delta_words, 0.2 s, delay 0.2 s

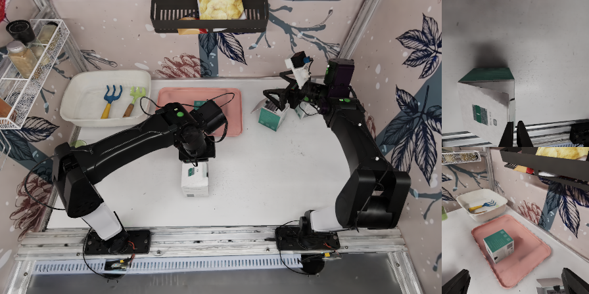R 170 553 568, -77 27 58, 61 1 79, 89. L -52 685 383, 14 98 17, 99 -15 4, 3. Camera 867, 0 85 53, 100 -1 0

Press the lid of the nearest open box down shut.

R right 0 open 1 L left 6 up 2 near 6 cw 1 tipright 1 close 1
